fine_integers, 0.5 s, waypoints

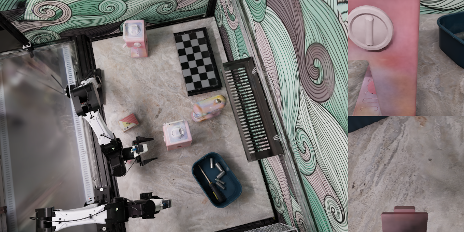R 278 -304 149, 63 1 -78, 0 -100 0, 24. L 267 -64 107, 97 9 -21, 9 -100 -2, 85. Camera 343 -236 1417, 3 23 -97, 99 -13 0
27758,-30382,14884,-29569,-47,-10458,2447,26686,-6425,10742,-23902,-904,-19266,8541

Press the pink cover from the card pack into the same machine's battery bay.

27877,-30407,15237,-29535,-47,-10567,36,26684,-6414,10737,-23895,-887,-19253,8442
